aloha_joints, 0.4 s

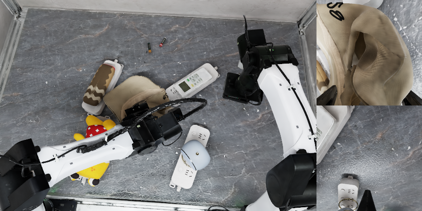R joints 8 106 95 -76 0 18, 356 -257 142, 5 1 -100, -17 -99 -2, 0. L joints -57 110 77 -45 -32 8, 287 16 73, 54 13 -83, -72 -43 -54, 90. Camera 60 -44 841, 34 2 -94, 6 -100 0
[-1.004, 1.921, 1.350, -0.780, -0.559, 0.142, 0.94, 0.136, 1.857, 1.662, -1.326, 0.006, 0.309, 0.00]

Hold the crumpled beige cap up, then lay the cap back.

[-1.001, 1.924, 1.351, -0.773, -0.552, 0.149, 0.94, 0.136, 1.857, 1.662, -1.326, 0.006, 0.309, 0.00]
